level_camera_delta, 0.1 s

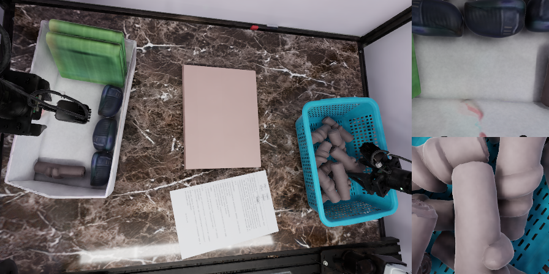R 607 622 7, -24 93 27, 74 0 67, 58. L -212 529 115, 12 99 5, -11 7 -99, 51. Camera 702, 22 97 14, 98 -22 0

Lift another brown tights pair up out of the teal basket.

R499510496499499500501 L511492508504500495499
